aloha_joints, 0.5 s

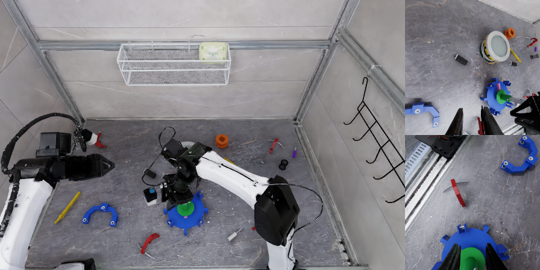R joints 49 109 96 -64 -30 -69, 207 56 159, -25 47 -85, 86 50 3, 30. L joints 4 68 71 -58 27 -7, 297 250 246, 52 -43 -74, -9 -89 45, 20. Camera -120 -51 885, 65 -1 -76, -2 -100 0
[0.067, 1.193, 1.232, -1.011, 0.476, -0.124, 0.22, 0.860, 1.904, 1.678, -1.110, -0.522, -1.198, 0.34]

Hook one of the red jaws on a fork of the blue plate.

[0.067, 1.193, 1.232, -1.011, 0.476, -0.124, 0.22, 1.034, 2.111, 1.848, -1.221, -0.406, -1.417, 0.29]
